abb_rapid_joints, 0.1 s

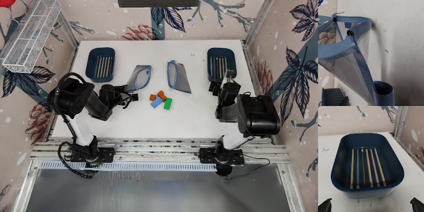R joints -1 86 14 56 11 1, 365 -350 107, 93 -22 -28, -22 -98 3, 91. L joints -17 104 19 59 6 77, 362 176 35, 82 -36 -45, -51 -8 -86, 40. Camera -198 -36 882, 47 3 -88, 1 -100 -2
T_ROB_R: MoveAbsJ [-1.3,86.2,14.0,56.4,10.6,1.1], vmax, fine, tool0;
T_ROB_R: g_MoveTo 90.8;
T_ROB_L: MoveAbsJ [-16.5,104.3,19.5,58.7,6.1,77.4], vmax, fine, tool0;
T_ROB_L: g_MoveTo 40.4;

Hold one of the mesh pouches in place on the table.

T_ROB_L: MoveAbsJ [-16.7,104.2,19.2,58.9,5.9,77.2], vmax, fine, tool0;
T_ROB_L: g_MoveTo 39.8;
